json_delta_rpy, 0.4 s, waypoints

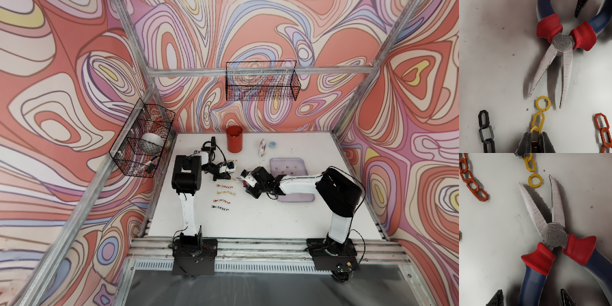R 287 38 18, 35 46 -82, 80 -61 0, 44. L 363 153 16, -4 -70 -71, -100 6 1, 9. Camera -154 115 880, 63 3 -78, 0 -100 -4

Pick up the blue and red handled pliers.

{"right": {"position": {"x": 0.3, "y": -0.2, "z": 0.0}, "rotation": {"roll": 0.0, "pitch": 0.1, "yaw": 0.1}, "grip": 0.27}, "left": {"position": {"x": 0.3, "y": 0.0, "z": 0.2}, "rotation": {"roll": -0.1, "pitch": -0.1, "yaw": 0.0}, "grip": 0.06}}
